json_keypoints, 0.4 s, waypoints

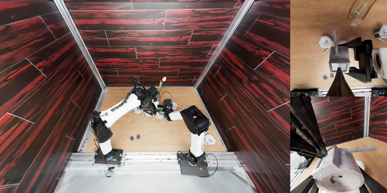R 329 46 160, 0 100 -1, 96 0 -26, 72. L 309 50 214, 36 0 -93, 0 -100 0, 0. Camera -58 26 795, 63 4 -78, 5 -100 -1
{"right": {"points": [329.0, -73.6, 161.8, 284.2, 46.4, 172.5, 372.8, 46.4, 148.3]}, "left": {"points": [265.6, 50.8, 326.0, 309.3, 40.4, 214.2, 309.2, 60.4, 214.2]}}

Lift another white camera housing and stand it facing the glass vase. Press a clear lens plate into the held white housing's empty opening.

{"right": {"points": [327.4, -73.2, 160.7, 303.5, 47.0, 165.8, 352.3, 46.6, 152.3]}, "left": {"points": [265.4, 50.9, 326.5, 309.1, 40.5, 214.8, 309.1, 60.5, 214.7]}}
